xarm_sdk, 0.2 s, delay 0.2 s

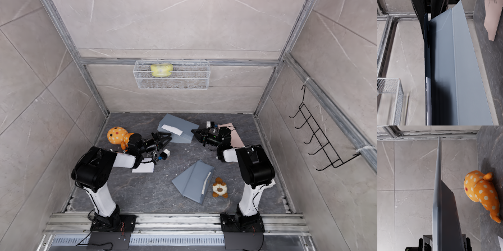R 417 -75 188, 46 89 -1, -3 0 -100, 5. L 387 60 178, 48 -88 -2, -2 1 -100, 29. Camera -141 -40 894, 65 -1 -76, 0 -100 1
right.set_servo_cartesian([416.6, -75.1, 187.7, -90.8, 1.4, -27.6])
right.set_gripper_position(43)
left.set_servo_cartesian([387.0, 59.7, 177.7, -91.0, -0.6, -151.5])
left.set_gripper_position(272)

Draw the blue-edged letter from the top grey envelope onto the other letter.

right.set_gripper_position(0)
left.set_servo_cartesian([387.4, 57.8, 180.8, -90.7, -0.6, -151.9])
left.set_gripper_position(283)
